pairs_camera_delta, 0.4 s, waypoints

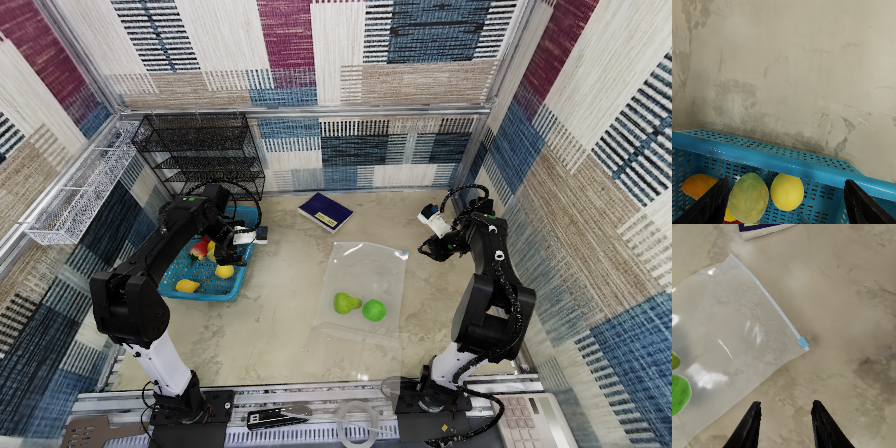R 267 67 866, -44 18 88, 77 -42 48, 36. L -277 80 872, 26 48 84, 8 85 -52, 81. Camera 883, -2 -62 -79

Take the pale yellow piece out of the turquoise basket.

R: position x=+0 y=+0 z=+0 rotation rx=+0.1 ry=+0.0 rz=-0.1 grip=+1 | L: position x=-80 y=-35 z=+21 rotation rx=+1.3 ry=+6.3 rz=+1.2 grip=+1
